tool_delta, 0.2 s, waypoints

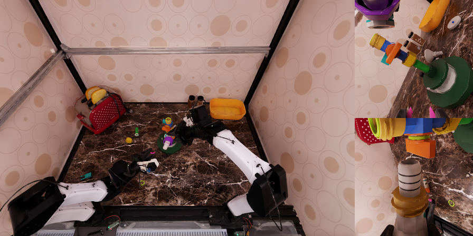R -21 635 423, -78 59 22, 54 80 -26, 31. L -123 724 381, 61 12 78, 41 80 -44, 26. Camera 878, 1 77 64, 100 -1 0

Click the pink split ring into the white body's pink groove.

R500500500500500500490 L534480499499525521497
